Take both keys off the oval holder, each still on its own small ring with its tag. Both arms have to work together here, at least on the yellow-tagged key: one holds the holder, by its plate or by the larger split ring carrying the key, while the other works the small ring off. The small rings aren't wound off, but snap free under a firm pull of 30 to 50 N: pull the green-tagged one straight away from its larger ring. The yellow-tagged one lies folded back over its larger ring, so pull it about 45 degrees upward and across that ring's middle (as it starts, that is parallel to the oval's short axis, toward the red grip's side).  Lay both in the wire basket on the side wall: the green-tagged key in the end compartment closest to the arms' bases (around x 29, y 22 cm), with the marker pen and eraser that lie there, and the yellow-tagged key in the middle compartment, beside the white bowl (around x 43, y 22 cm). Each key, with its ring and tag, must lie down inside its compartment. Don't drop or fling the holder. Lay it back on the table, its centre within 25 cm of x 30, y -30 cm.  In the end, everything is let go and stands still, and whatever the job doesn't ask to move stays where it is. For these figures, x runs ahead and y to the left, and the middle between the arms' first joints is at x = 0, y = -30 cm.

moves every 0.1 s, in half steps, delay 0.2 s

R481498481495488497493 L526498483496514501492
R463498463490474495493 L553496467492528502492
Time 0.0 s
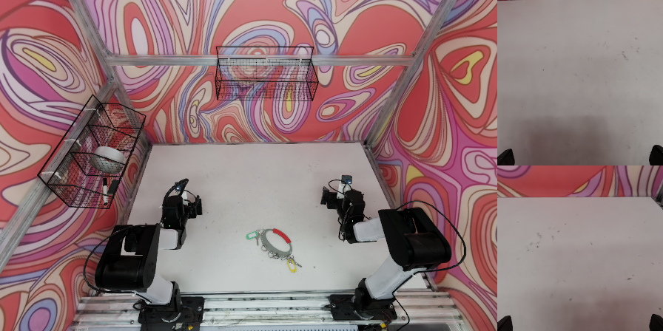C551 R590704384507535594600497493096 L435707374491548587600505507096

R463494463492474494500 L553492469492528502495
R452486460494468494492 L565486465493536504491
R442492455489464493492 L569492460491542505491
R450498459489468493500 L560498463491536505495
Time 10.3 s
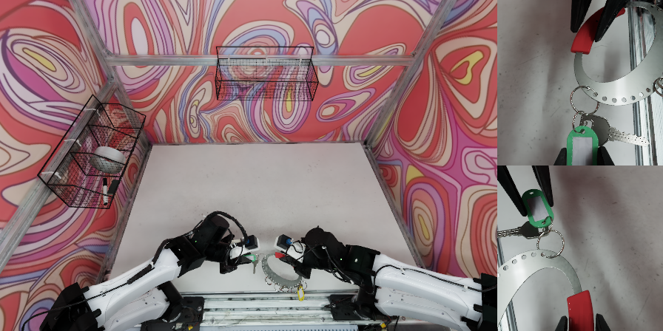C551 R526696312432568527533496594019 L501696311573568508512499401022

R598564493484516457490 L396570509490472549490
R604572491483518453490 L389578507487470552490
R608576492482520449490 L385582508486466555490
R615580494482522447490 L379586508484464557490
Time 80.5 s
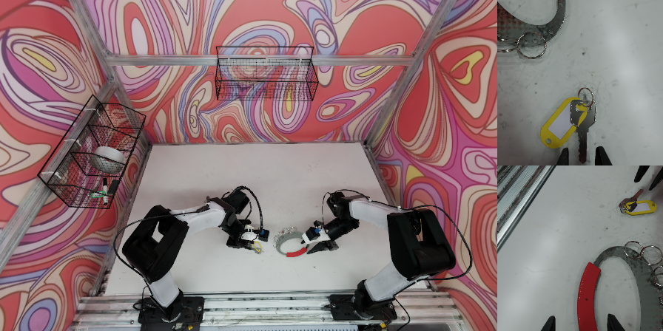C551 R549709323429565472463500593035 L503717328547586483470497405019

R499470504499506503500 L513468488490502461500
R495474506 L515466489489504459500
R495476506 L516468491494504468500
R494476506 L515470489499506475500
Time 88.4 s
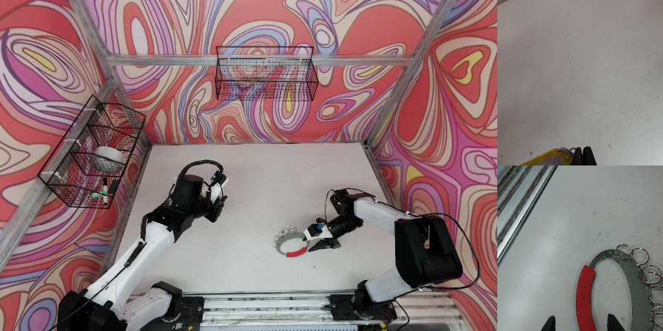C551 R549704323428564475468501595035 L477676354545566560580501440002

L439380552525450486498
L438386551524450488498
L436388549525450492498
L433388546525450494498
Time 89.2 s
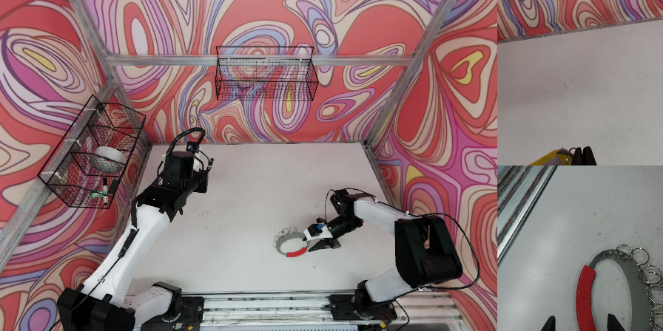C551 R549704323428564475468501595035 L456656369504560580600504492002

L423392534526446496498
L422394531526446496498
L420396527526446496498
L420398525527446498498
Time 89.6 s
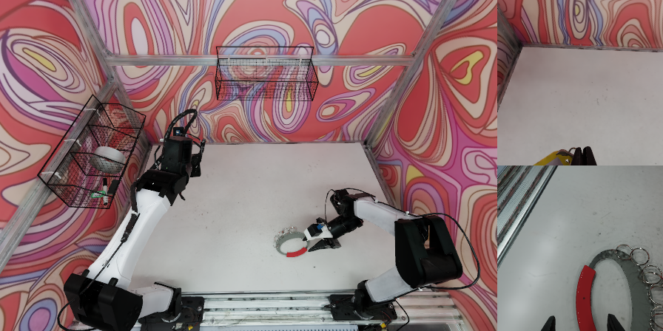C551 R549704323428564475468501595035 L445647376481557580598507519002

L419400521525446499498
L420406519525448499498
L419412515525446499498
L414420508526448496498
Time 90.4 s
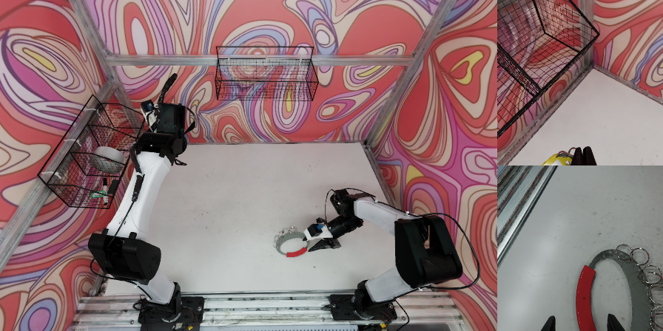C551 R549704323428564475468501595035 L422633386440549563574505567002

L443452492528470489498
L450454493528474489498
L448454495530474489498
L458456494525480492498
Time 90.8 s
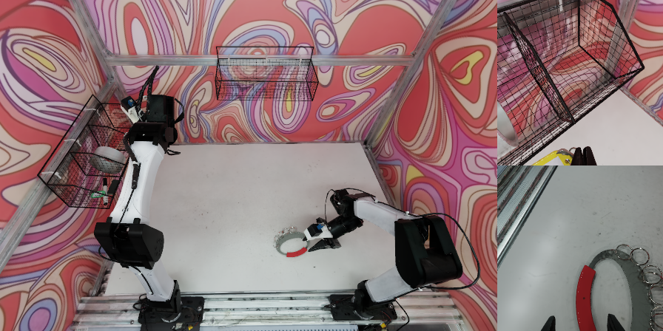C551 R549704323428564475468501595035 L410631388430548553559497580002

L467456494524482495498
L473454494524486495498
L471454494524486495498
L470456492522486495498
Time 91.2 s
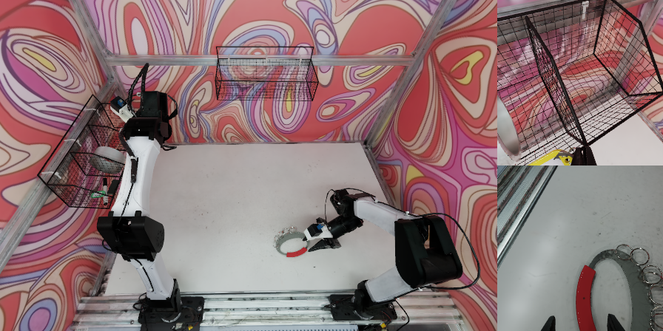C551 R549704323428564475468501595035 L404631389427549547550491586002

L474456491520488498498
L479458492520490498498
L479458492520490498498
L477456493520490498498
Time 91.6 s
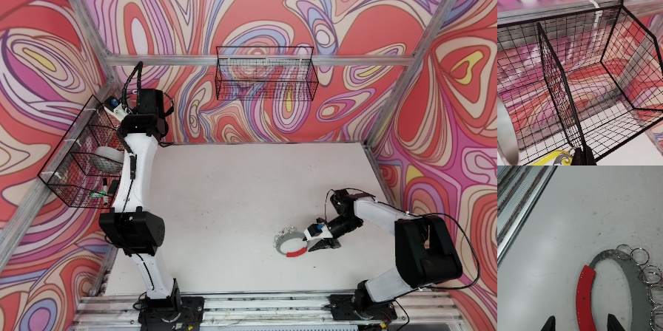C551 R549704323428564475468501595035 L400631389424549544544487589002

L483454493518492498498
L489456491516496499498
L495458491515498502498
L495458491515498502498
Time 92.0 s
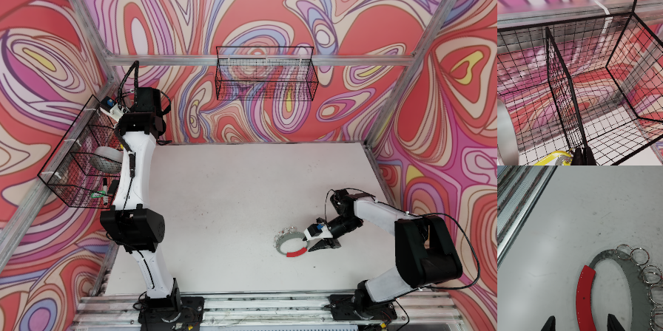C551 R549704323428564475468501595035 L398631389423549542539485591002

L495458491515500502498
L495458491515500502498
L495460491515500502498
L498460492515500502498
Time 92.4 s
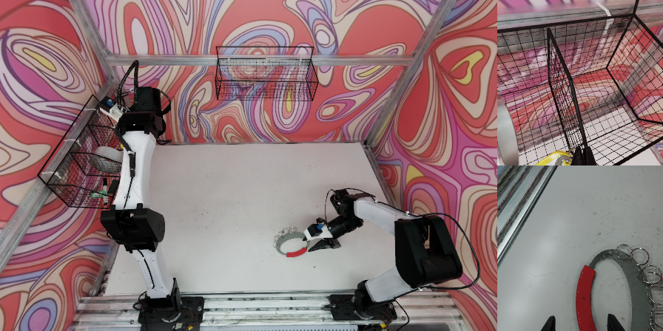C551 R549704323428564475468501595035 L398630389423549541539484591002

L500462492513502500498
L501468491511502501498
L503480495506502500498
L502496499
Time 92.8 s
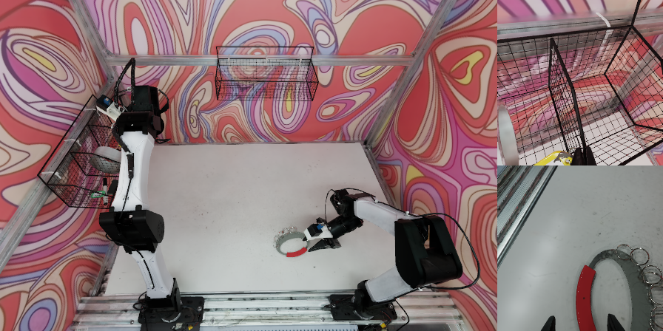C551 R549704323428564475468501595035 L397628389423547542538481591002

L502508506
L502512506
L502512506
L502512506
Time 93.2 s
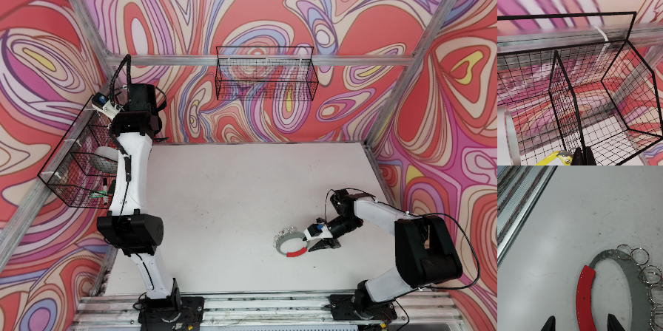C551 R549704323428564475468501595035 L397624387422544545538477590002

L502512506
L502512506
L502512506
L502512506
L502512506
L499510504
L501508504
L501506502
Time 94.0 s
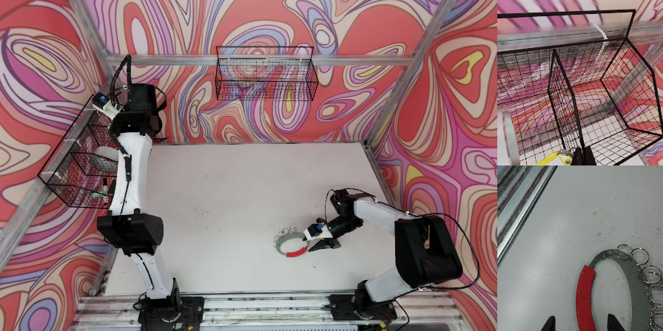C551 R549704323428564475468501595035 L397624388423545545539478589002

hold
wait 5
L479510498499492498498
L458520498497484497498
L443532499498478494498
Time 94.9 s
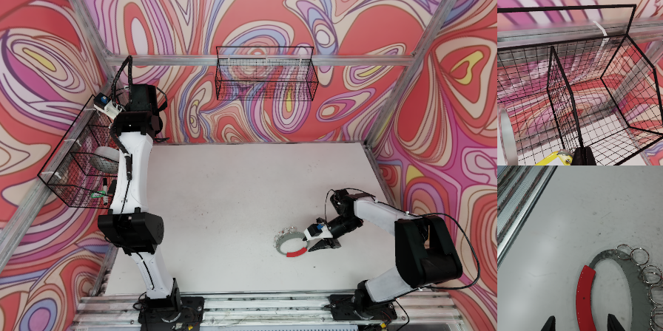C551 R549704323428564475468501595035 L397625388423546544539479590002

L439538498498476494498
L454540493497480490498
L467534494499486490498
L477532494500490487498
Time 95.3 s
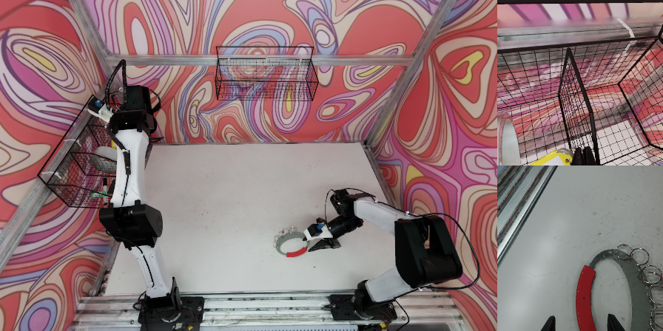C551 R549704323428564475468501595035 L389631389420549535530481594002

L484532495500492487498
L489534497499494490498
L494526500500494492498
L494524500500496492498
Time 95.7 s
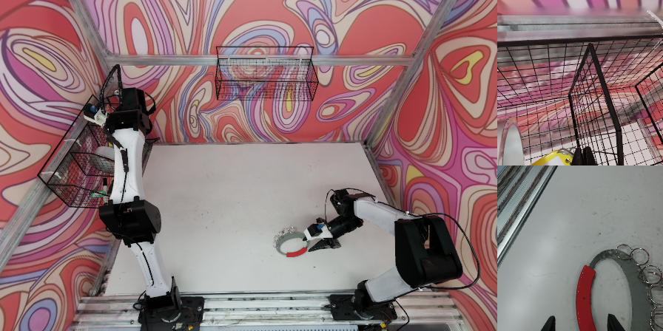C551 R549704323428564475468501595035 L385636388421553531524481595002

L494526500498496492498
L491524499500496494498
L491524499498494494498
L491526499498494494498
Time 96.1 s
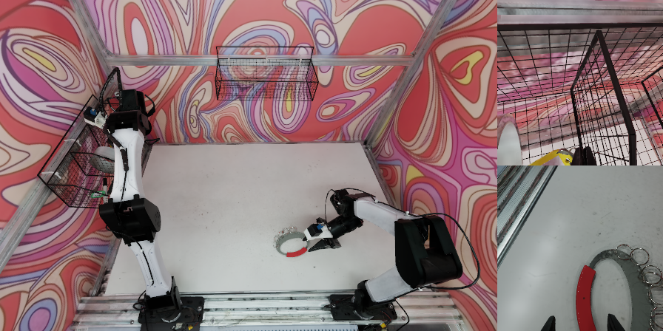C551 R549704323428564475468501595035 L385639388422556530523481596002

L491522499500496494498
L493516498501496496498
L495512497
L497508499
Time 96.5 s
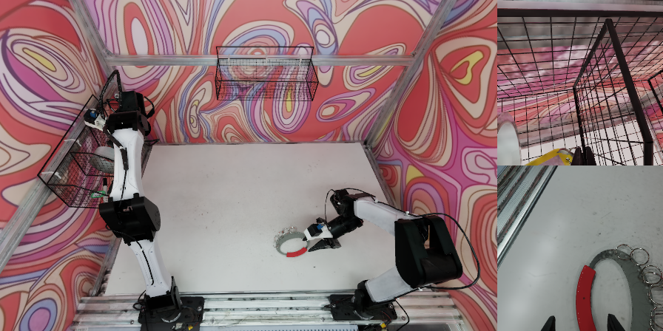C551 R549704323428564475468501595035 L384641388423558528521481596002

L497508499
L497508499
L497508499
L497504499
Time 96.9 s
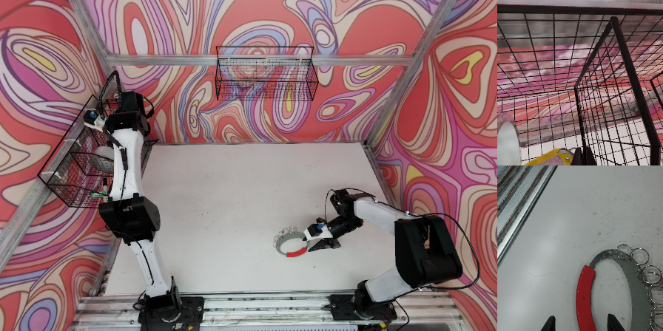C551 R549704323428564475468501595035 L384642388424558528520481596002

hold
hold
hold
L500500500500500500514
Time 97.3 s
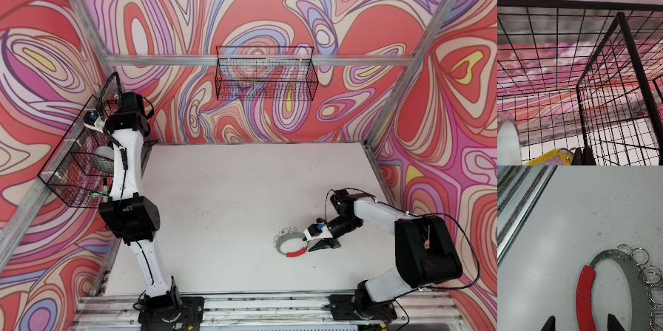C551 R549704323428564475468501595035 L383643388424559527519480596002

L500502500498500501507
hold
hold
hold
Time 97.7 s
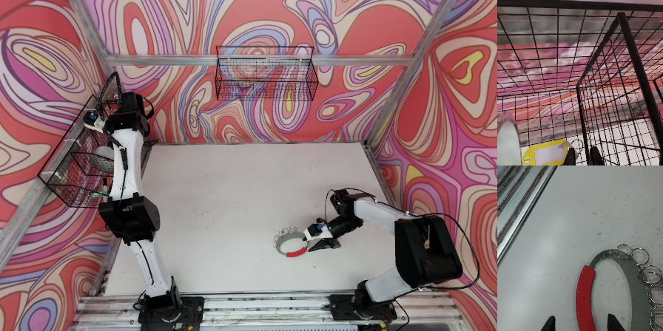C551 R549704323428564475468501595035 L383643388424559527519480596010

hold
hold
L500500500500500500506
L500500500500500500506
hold
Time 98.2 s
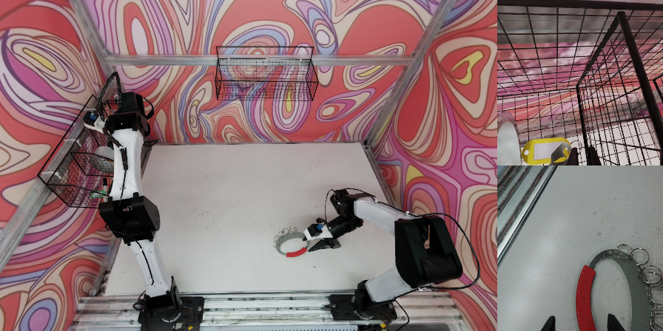C551 R549704323428564475468501595035 L383643388424559527519481596009

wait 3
L506474500502504506500
L515450500504506513500
L525428501508510519500
L533408498512510524500
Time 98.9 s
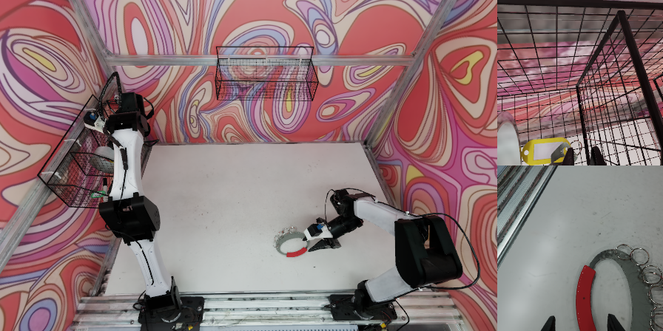C551 R549704323428564475468501595035 L383643388424559527519481596013

L555396495516518524500
L572384488519526521500
L586392486517534520500
L590410485510538518500
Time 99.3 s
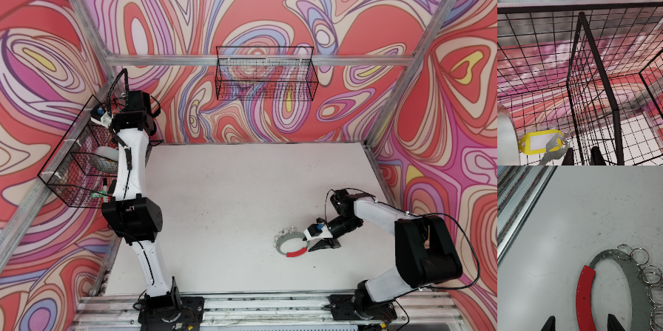C551 R549704323428564475468501595035 L389638389422554531528485595013

L583440485500540519500
L580460488495540518500
L576468489493540519500
L570464491497538516500
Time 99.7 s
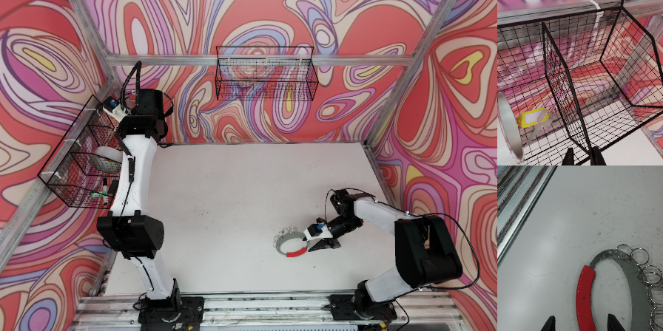C551 R549704323428564475468501595035 L403630387426549547547487587013

L560460492500534513500
L540462494504524507500
L534466494506520505500
L532470494506518505500
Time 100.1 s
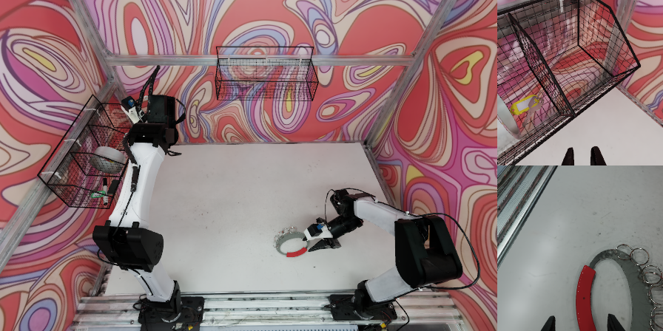C551 R549704323428564475468501595035 L413629386432548555562498578013

L534472494506518505500
L534468494507518502500
L529466493509516501500
L527466494509516501500
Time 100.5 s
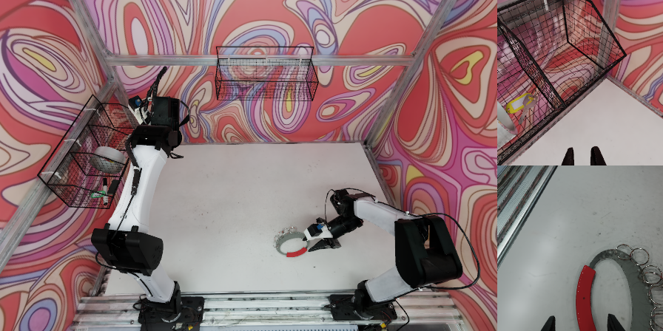C551 R549704323428564475468501595035 L417629386435548558568503574013

L527468492507514502500
L525470492509514501500
L521470493508510500500
L515470493510508499500
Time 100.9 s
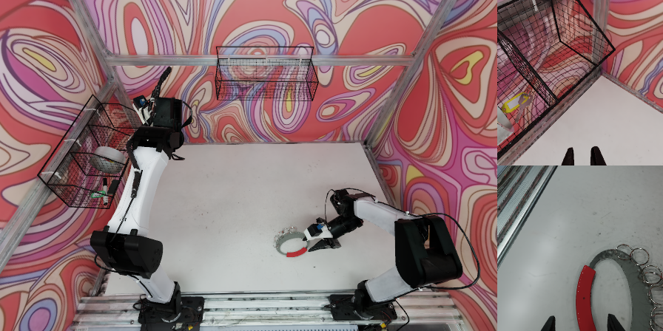C551 R549704323428564475468501595035 L420629385437548561571505570013

L511468495512506498500
L508468493512506498500
L508468493512506498500
L511468495512506498500
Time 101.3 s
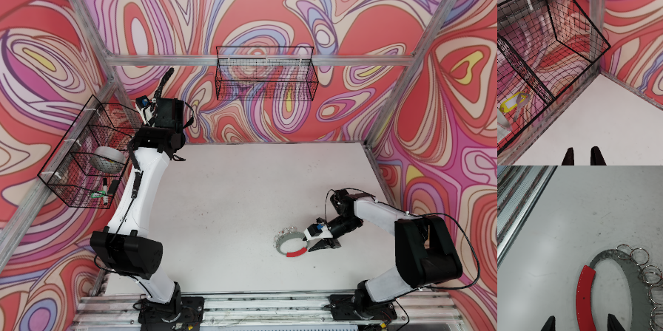C551 R549704323428564475468501595035 L421629385438548562573506569013

L509470495512504498500
L506480498508504498500
L503494501
hold
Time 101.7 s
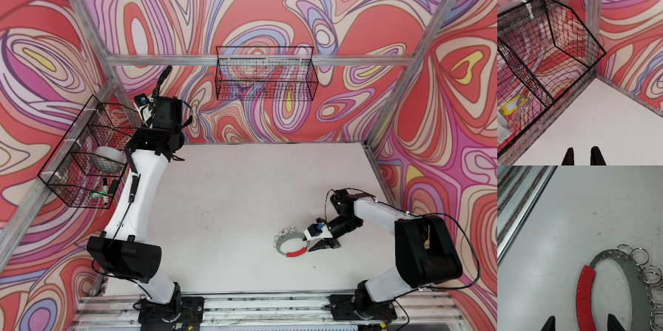C551 R549704323428564475468501595035 L422625384439546565574503567013

L499502503
L498504501
L498502501
hold
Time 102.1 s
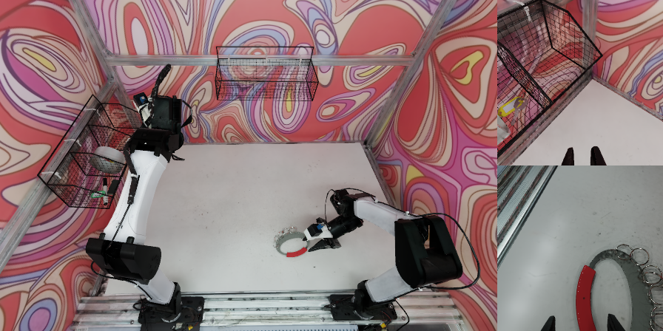C551 R549704323428564475468501595035 L423625385440546566575501566013

hold
hold
hold
hold
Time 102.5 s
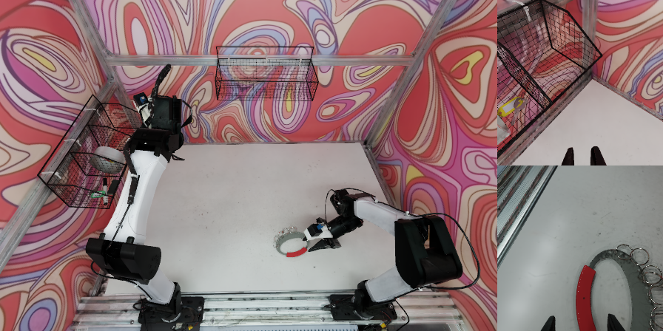C551 R549704323428564475468501595035 L423625385440546566575501566013

hold
hold
hold
hold
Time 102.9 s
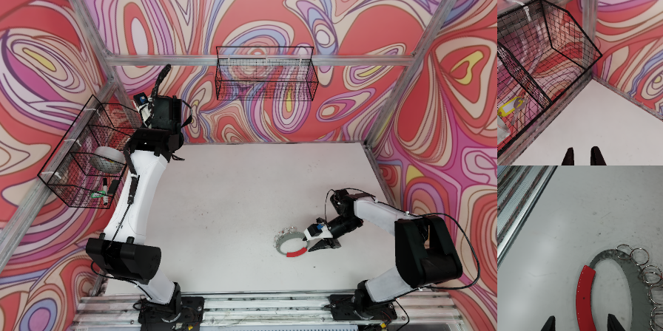C551 R549704323428564475468501595035 L423625385440546566575501566013

hold
hold
hold
hold
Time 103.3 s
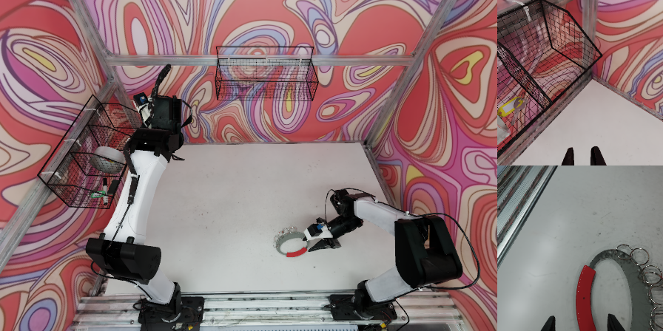C551 R549704323428564475468501595035 L423625385440546566575501566013

done
